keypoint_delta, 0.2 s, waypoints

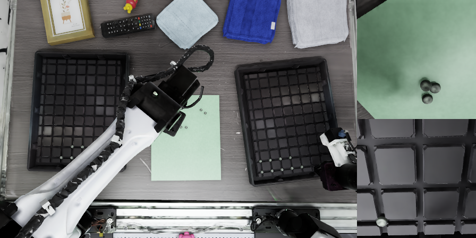R 412 552 -105, 0 100 -4, 100 0 9, 7. L -34 562 41, -1 100 0, 87 1 -49, 20. Camera 609, 1 100 7, 100 -1 0

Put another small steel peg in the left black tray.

R500498500508500508494500508 L503505501503499495496499500
